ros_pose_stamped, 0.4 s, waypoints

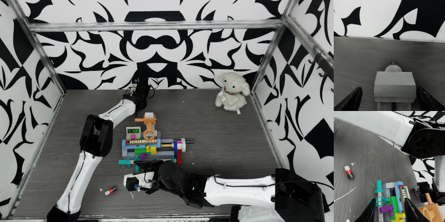R 164 58 186, 47 81 -35, 72 -13 68, 41. L 634 135 53, 73 33 -59, 24 -94 -23, 76. Camera -130 -47 861, 64 -1 -77, -1 -100 0
right_pose: {position: {x: 0.1642, y: 0.0580, z: 0.1857}, orientation: {x: -0.492, y: -0.657, z: -0.568, w: 0.068}}
right_gripper: {position: 0.0408}
left_pose: {position: {x: 0.6337, y: 0.1347, z: 0.0533}, orientation: {x: -0.891, y: -0.063, z: -0.422, w: 0.157}}
left_gripper: {position: 0.0761}

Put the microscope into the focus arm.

right_pose: {position: {x: 0.1646, y: 0.0579, z: 0.1865}, orientation: {x: -0.491, y: -0.655, z: -0.570, w: 0.069}}
right_gripper: {position: 0.0407}
left_pose: {position: {x: 0.6371, y: 0.1347, z: 0.0332}, orientation: {x: -0.898, y: -0.058, z: -0.409, w: 0.153}}
left_gripper: {position: 0.0766}
